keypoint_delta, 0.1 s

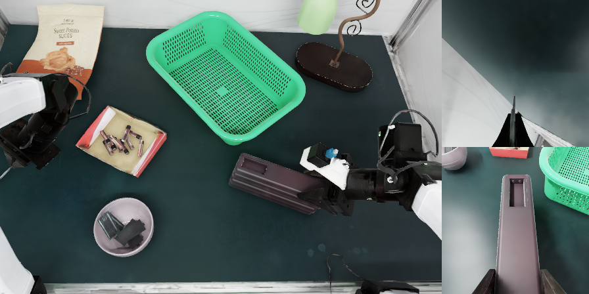R 207 623 247, -68 69 26, 36 1 93, 47. L -415 676 307, -67 71 -21, 71 52 -47, 4. Camera 728, 4 88 47, 100 -5 0

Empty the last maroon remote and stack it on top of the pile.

R501507500516501543484501459 L500500500497498503503502498
